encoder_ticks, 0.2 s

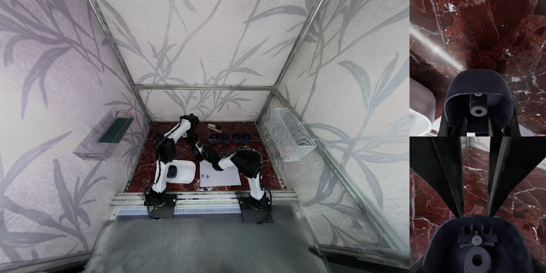R joints 48 119 53 47 0 0, 351 92 79, 63 70 -34, 75 -67 0, 84. L joints -23 127 117 -84 8 -71, 374 120 124, -10 -11 -99, 74 -67 0, 22. Camera -140 32 867, 63 0 -78, 3 -100 2
2592,3406,2646,2581,2048,2048,84,1791,3489,3384,1093,2134,1236,22

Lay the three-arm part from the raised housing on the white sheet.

2593,3401,2647,2591,2044,2050,78,1791,3489,3384,1093,2134,1236,22
